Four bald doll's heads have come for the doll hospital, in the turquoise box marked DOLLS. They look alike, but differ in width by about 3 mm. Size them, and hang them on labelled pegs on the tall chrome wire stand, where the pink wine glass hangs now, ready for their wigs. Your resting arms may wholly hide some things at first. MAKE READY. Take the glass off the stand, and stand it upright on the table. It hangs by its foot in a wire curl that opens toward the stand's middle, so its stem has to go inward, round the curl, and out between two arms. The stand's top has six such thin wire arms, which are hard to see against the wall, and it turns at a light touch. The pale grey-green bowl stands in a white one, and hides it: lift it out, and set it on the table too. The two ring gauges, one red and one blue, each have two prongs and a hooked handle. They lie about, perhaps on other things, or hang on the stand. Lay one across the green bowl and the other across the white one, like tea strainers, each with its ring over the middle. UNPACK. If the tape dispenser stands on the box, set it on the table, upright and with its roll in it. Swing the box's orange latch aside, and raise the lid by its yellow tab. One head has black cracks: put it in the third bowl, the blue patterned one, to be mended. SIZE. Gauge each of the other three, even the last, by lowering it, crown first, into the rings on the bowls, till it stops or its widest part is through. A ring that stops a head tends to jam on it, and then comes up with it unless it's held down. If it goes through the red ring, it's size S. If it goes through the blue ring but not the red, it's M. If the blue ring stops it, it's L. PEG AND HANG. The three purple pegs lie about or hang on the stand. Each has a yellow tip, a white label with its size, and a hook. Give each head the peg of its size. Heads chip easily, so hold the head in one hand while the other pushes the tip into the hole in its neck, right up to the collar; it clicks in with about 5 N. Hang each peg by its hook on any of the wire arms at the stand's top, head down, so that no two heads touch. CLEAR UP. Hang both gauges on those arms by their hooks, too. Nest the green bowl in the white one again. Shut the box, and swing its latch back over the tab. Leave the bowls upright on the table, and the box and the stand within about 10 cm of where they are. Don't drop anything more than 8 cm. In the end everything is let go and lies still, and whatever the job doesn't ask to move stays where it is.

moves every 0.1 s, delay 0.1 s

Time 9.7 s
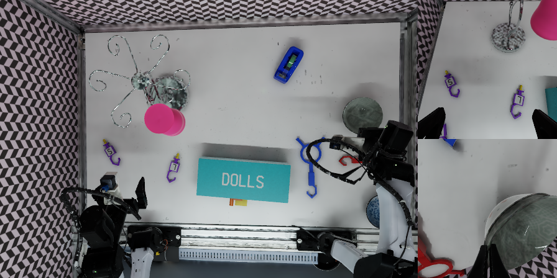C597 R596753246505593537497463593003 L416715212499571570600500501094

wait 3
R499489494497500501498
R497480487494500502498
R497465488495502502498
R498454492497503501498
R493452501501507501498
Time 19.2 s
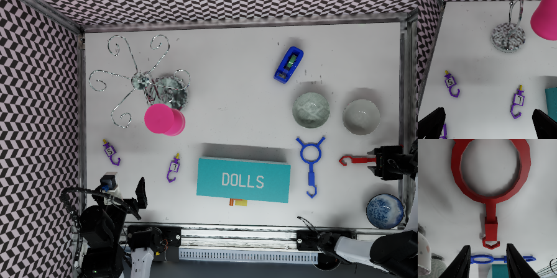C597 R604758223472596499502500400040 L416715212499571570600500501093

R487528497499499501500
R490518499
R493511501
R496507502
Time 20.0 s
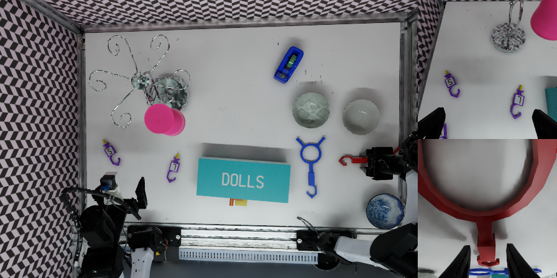C597 R601766222471596499502499400040 L416715212499571570600500501093

R497504500
R499502500
hold
R500500500500500500460
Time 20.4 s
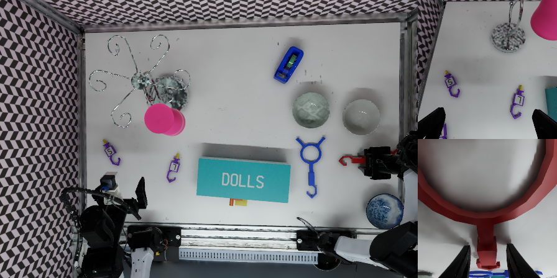C597 R601767222471596498503499400040 L416715212499571570600500501093

R500500499500500500460
R500500499500500500483
R500500499499500500483
R500500499499500500483
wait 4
R499486494496501500490
R498471489494503500490
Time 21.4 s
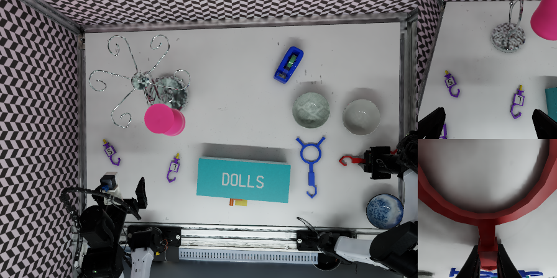C597 R601767222471596499503499400018 L416715212499571570600500501093

R495462496495504492490
R492456505498504483490
R476452516501501471490
R466449525503499463490
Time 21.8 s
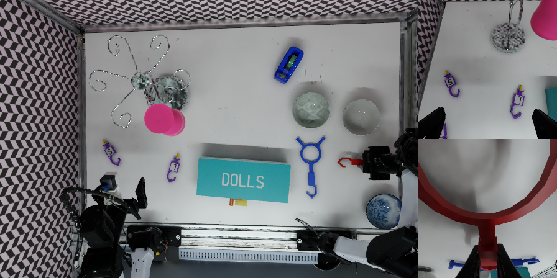C597 R597760222477597493501493400018 L416715212499571570600500502093

R455450528504496460490
R452451528504496460490
R447458529503499472490
R442465531502502482490
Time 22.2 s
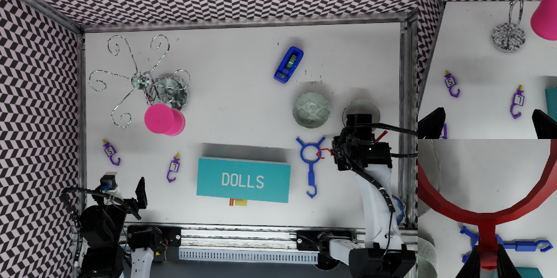C597 R575747232510599496515495401018 L416715212499571570600500502093

R440480536499507501490
R438489539497510514490
R442492543497513525490
R443493546498515532490
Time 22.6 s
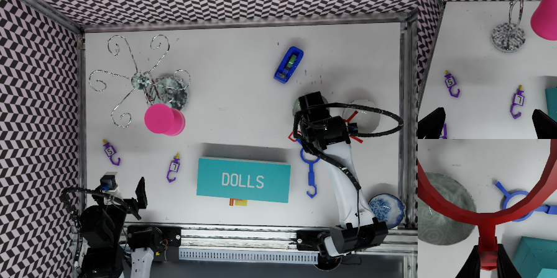C597 R552742247508600497513496401018 L416715212499571570600500502093

R453494540498513530490
R461495534498511526490
R478495527500508517490
R490494522502505511490
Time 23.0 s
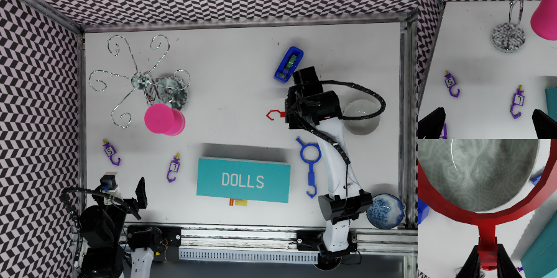C597 R536744261481598497503497400018 L416715212499571570600500502093

R498493513502503505490
R502491507502502503490
R504492503502502502490
R505493502
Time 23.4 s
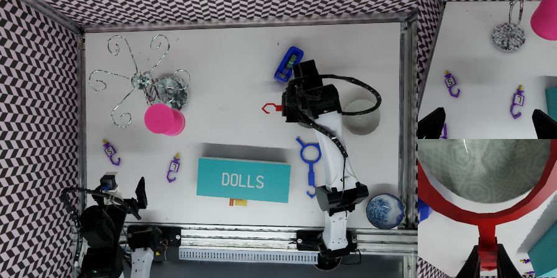C597 R534744265475597497501498400018 L416715212499571570600500502093

R505493503
R505491504503502501490
R504491504503501501490
R502491504503501500490
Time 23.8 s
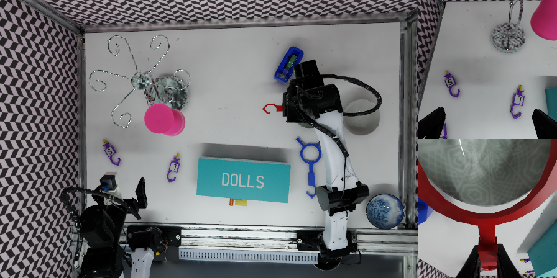C597 R535745265475597497500496400018 L416715212499571570600500502093

R500491503503500500490
R499491503503500500490
R499493502
R500494501
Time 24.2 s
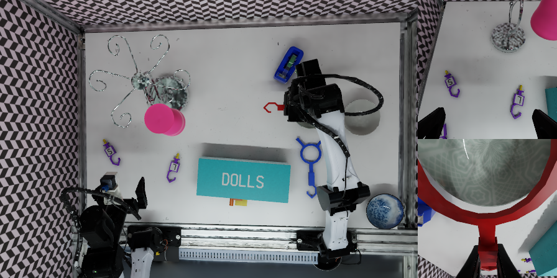C597 R535744266474597498499498400018 L416715212499571570600500502093

R500495500
R500495500
R500496500
R499497499
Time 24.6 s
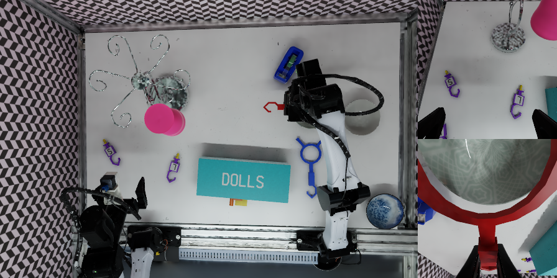C597 R535743266474597499499498400018 L416715212499571570600500502093

R500498499
hold
hold
R500502499
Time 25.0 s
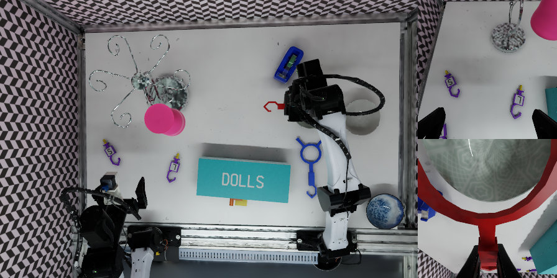C597 R535742266474597500499499400018 L416715212499571570600500502093

R500502499
R500502499
R500502499
R500502499
R500502500
hold
R499513505503500501490
R497524510507500502490
R499531502503500501490
R499529499501500501490
R498516503
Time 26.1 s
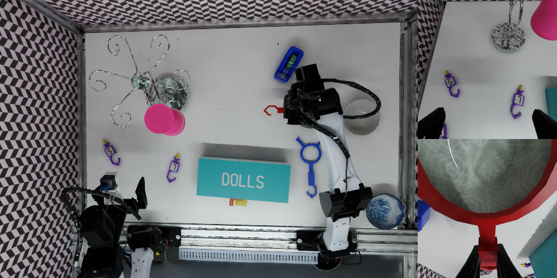C597 R536750264475597497499497400018 L416715212499571570600500502093

R498507504
R498499506504500501490
R498498504503500501490
R499499502
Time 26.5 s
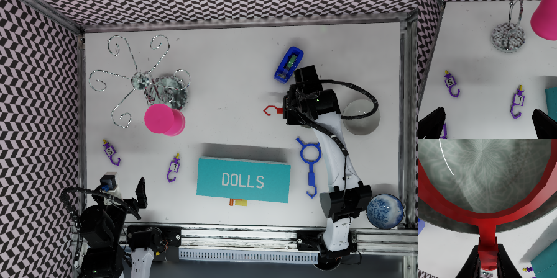C597 R536753264475597498499497400018 L416715212499571570600500502093

hold
hold
hold
hold
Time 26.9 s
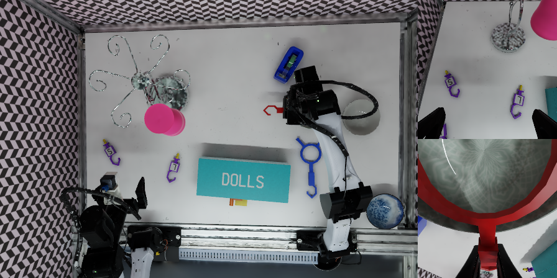C597 R536753264474597499499499400018 L416715212499571570600500502093

hold
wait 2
R499504501
R499507502501500500490
R500506497499499500523
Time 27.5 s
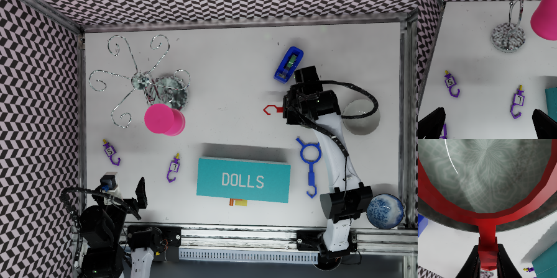C597 R536753264474597500499499400018 L416715212499571570600500502093

R502505492496499499523
R506489494497499499520
R510478495498499498500
R522471503505502496500
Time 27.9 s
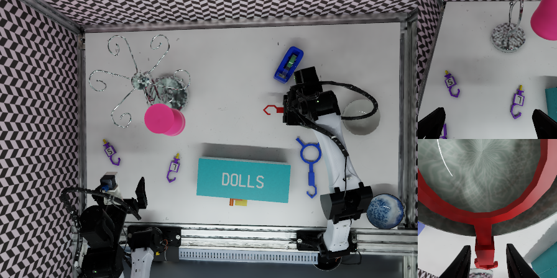C597 R536752263475597499499498400040 L416715212499571570600500502093

R533472508512504494500
R555481499514509489500
R570491492516512486500
R579499485516514483500
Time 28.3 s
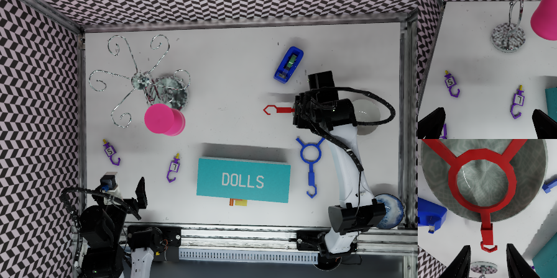C597 R549743260481598511491509401040 L416715212499571570600500502093

R583501483516514483500
R581501483516514483490
R579500482515513483490
R569501484512511485494
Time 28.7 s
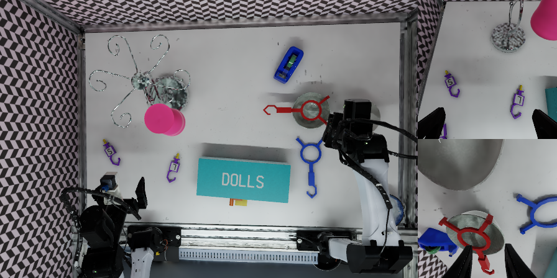C597 R571743250495597523477522405033 L416715212499571570600500502093

R559502486509509487500
R543505489505506491500
R530508489501504494500
R518507495500501496500
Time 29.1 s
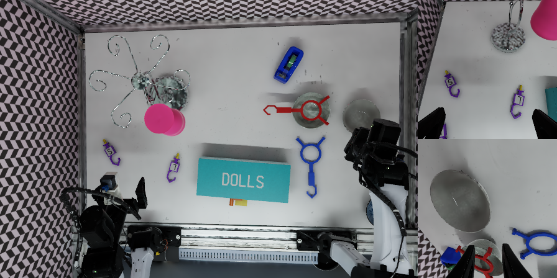C597 R588742243507595531467532411030 L416715212499571570600500502093

R510506500500499496500
R506505503500498496500
R506505504499498497500
R506505503499499497500
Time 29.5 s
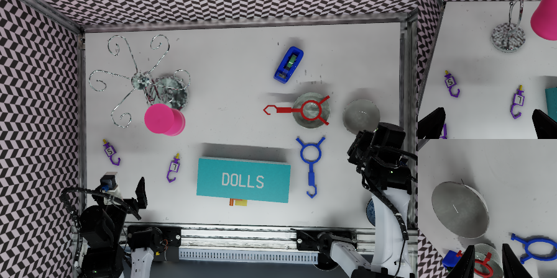C597 R590742242508594532467533412030 L416715212499571570600500502093

R505505503499499497500
R505505503499499497500
R504505502
R502505501
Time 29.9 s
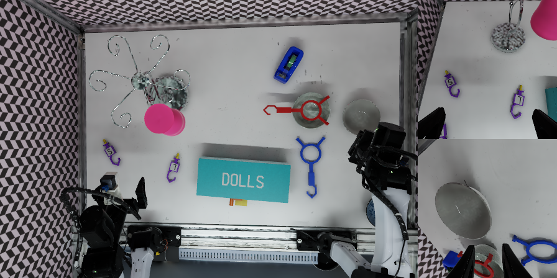C597 R591742242510594533468534412030 L416715212499571570600500502093

R501505500
R501504500
hold
hold
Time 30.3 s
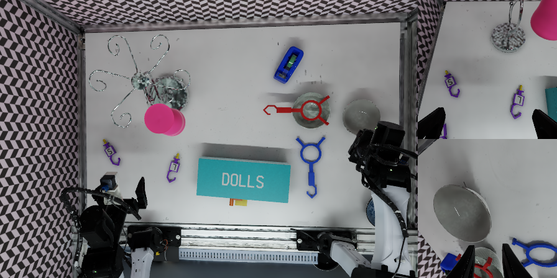C597 R591744242511594531469533411030 L416715212499571570600500502093

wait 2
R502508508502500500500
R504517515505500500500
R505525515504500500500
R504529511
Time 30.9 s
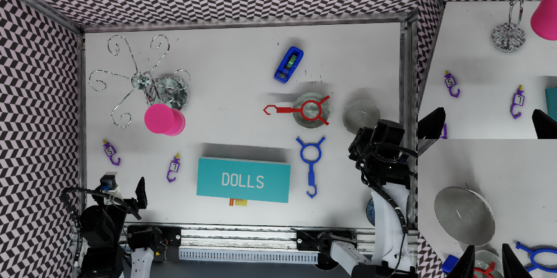C597 R592747244511594533469535412030 L416715212499571570600500502093

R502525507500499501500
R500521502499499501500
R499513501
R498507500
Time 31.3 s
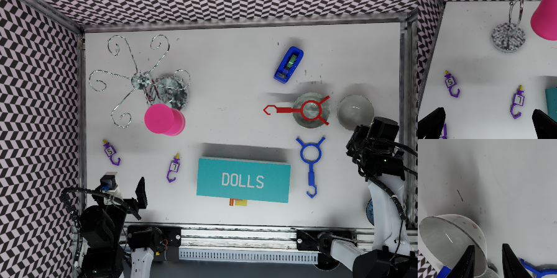C597 R593755246512594531469533411030 L416715212499571570600500502093

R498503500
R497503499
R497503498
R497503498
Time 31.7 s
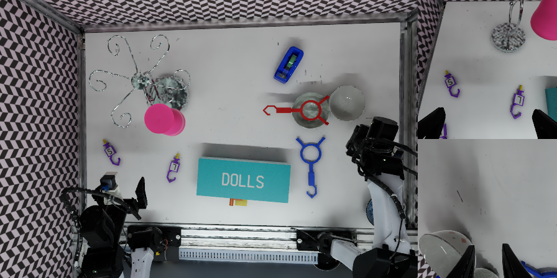C597 R594755246512594532469534411030 L416715212499571570600500502093

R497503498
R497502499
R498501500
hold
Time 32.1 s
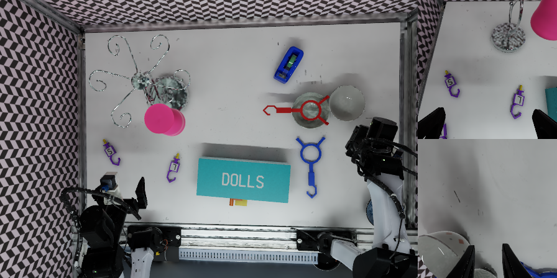C597 R593756245511594531469533411030 L416715212499571570600500502093

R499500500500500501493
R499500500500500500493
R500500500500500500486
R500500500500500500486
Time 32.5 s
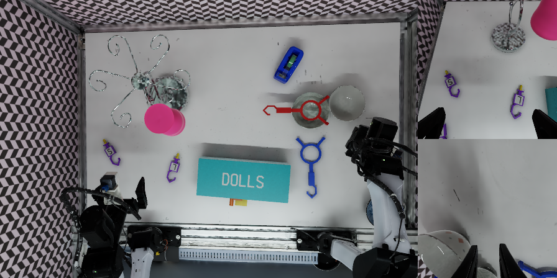C597 R593756245510594532469533411021 L416715212499571570600500502093

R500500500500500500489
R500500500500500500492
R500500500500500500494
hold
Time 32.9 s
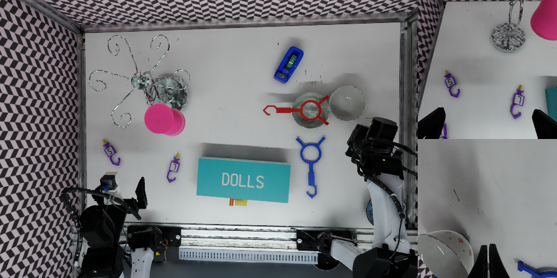C597 R593756245510594532469533411001 L416715212499571570600500502093

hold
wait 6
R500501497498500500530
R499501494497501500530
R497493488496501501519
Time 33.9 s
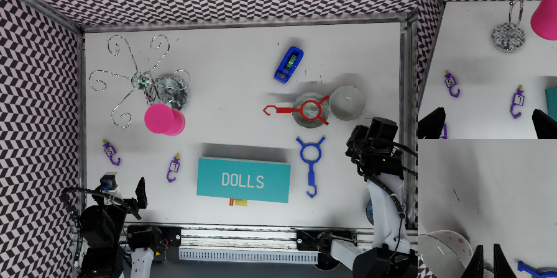C597 R593756245510594531469533411020 L416715212499571570600500502093

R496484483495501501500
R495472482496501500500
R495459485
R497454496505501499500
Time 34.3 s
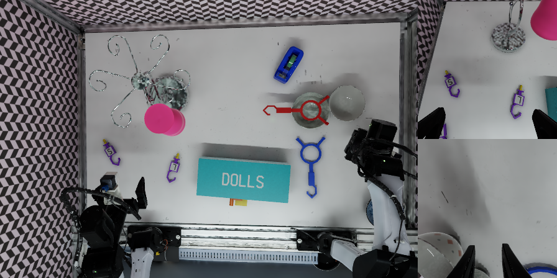C597 R592755241509596525468527409030 L416715212499571570600500502093

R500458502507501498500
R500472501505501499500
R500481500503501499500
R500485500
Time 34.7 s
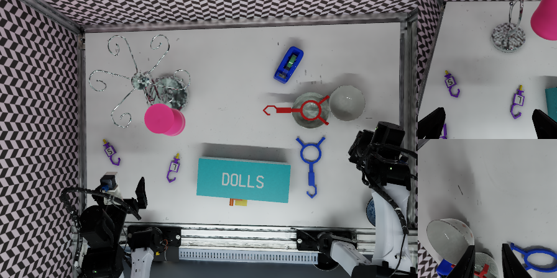C597 R592747241510595530469531410030 L416715212499571570600500502093

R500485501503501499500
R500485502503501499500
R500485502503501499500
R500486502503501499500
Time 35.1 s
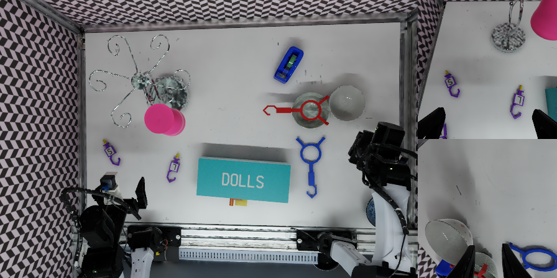C597 R592746241510595529469531410030 L416715212499571570600500502093

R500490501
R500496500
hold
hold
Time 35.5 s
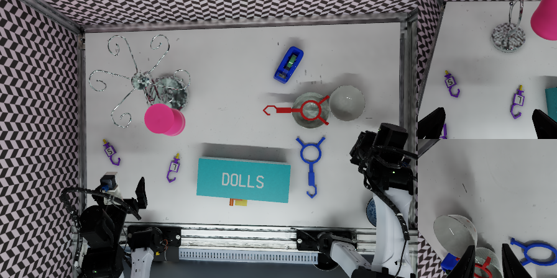C597 R592743241510594531468533411030 L416715212499571570600500502093

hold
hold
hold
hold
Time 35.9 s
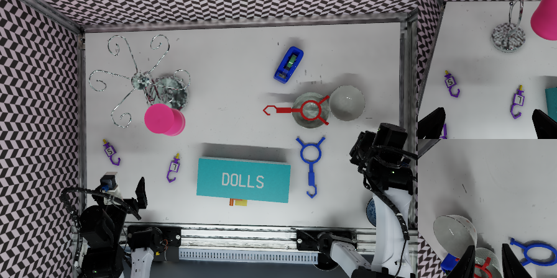C597 R592743241511594531468533411030 L416715212499571570600500502093

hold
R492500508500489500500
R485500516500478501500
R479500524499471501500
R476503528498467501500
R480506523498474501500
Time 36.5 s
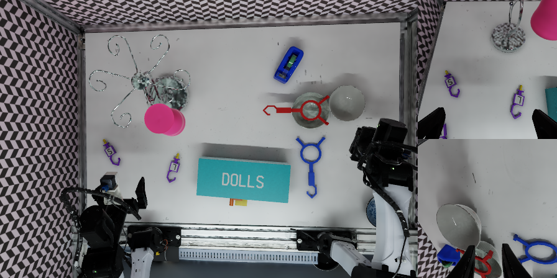C597 R589741246507594534483534408030 L416715212499571570600500502093

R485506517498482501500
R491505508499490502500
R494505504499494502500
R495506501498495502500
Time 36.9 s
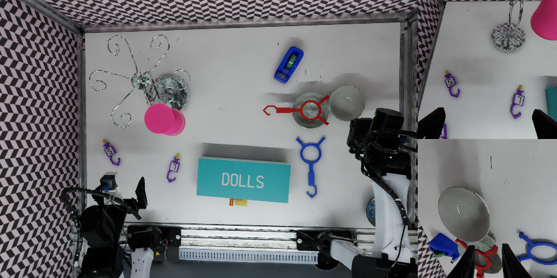C597 R586741251502594534497534406030 L416715212499571570600500502093

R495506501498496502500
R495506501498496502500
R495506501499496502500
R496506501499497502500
